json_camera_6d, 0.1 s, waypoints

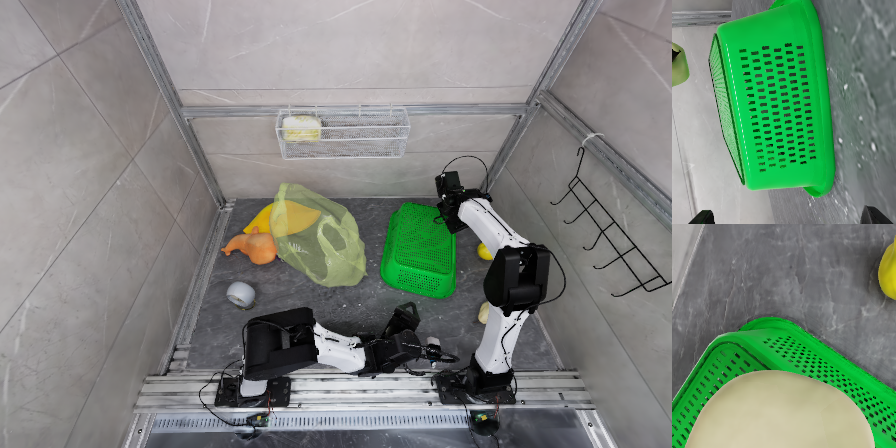R 410 -20 937, 45 15 88, 33 89 -32, 63. L 209 261 792, 51 -36 78, -21 82 52, 67. Camera 883, 0 -64 -77
{"right": {"position": [0.410, -0.020, 0.937], "rotation": [0.830, -0.435, -0.349, 0.329, 0.887, -0.324], "gripper": 0.063}, "left": {"position": [0.209, 0.261, 0.792], "rotation": [0.834, 0.433, -0.343, -0.212, 0.825, 0.525], "gripper": 0.067}}

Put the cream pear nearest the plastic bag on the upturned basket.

{"right": {"position": [0.365, -0.052, 0.971], "rotation": [0.821, -0.482, -0.306, 0.387, 0.864, -0.323], "gripper": 0.058}, "left": {"position": [0.209, 0.261, 0.792], "rotation": [0.835, 0.433, -0.339, -0.215, 0.825, 0.523], "gripper": 0.068}}
